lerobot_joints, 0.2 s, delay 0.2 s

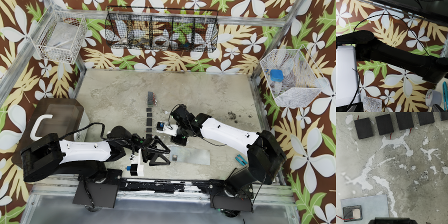R joints 51 87 57 -38 -9 -31, 189 -20 105, 10 40 -91, 99 -12 5, 28. L joints -58 64 15 65 51 64, 42 -3 271, -33 -93 16, -29 -6 -95, 64. Camera -169 -16 926, 52 3 -85, 9 -100 2
{"right_j1.pos": 50.8, "right_j2.pos": 86.8, "right_j3.pos": 57.5, "right_j4.pos": -37.6, "right_j5.pos": -9.1, "right_j6.pos": -30.9, "right_grip.pos": 31, "left_j1.pos": -57.7, "left_j2.pos": 64.0, "left_j3.pos": 14.6, "left_j4.pos": 64.8, "left_j5.pos": 50.8, "left_j6.pos": 63.7, "left_grip.pos": 71}

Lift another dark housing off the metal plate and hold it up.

{"right_j1.pos": 40.1, "right_j2.pos": 61.0, "right_j3.pos": 44.3, "right_j4.pos": -14.6, "right_j5.pos": -36.4, "right_j6.pos": -7.7, "right_grip.pos": 16, "left_j1.pos": -36.5, "left_j2.pos": 59.4, "left_j3.pos": 12.9, "left_j4.pos": 63.7, "left_j5.pos": 52.6, "left_j6.pos": 61.6, "left_grip.pos": 71}
